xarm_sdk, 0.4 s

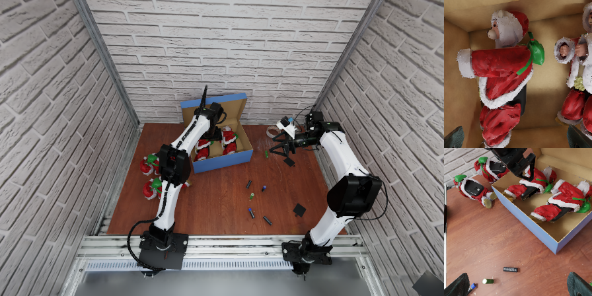R 383 -143 267, 13 83 -54, 92 -31 -26, 92. L 473 173 160, 30 11 -95, 21 -98 -5, 93. Camera -135 83 886, 61 1 -79, 7 -100 4
right.set_servo_cartesian([382.6, -142.5, 267.5, -154.3, -53.4, 50.3])
right.set_gripper_position(834)
left.set_servo_cartesian([472.5, 173.2, 159.8, -177.1, -18.7, 11.4])
left.set_gripper_position(846)

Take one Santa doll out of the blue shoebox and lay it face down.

right.set_servo_cartesian([359.9, -147.5, 276.3, -154.4, -52.3, 52.4])
right.set_gripper_position(844)
left.set_servo_cartesian([473.3, 187.1, 140.3, -171.1, -15.2, 12.8])
left.set_gripper_position(849)
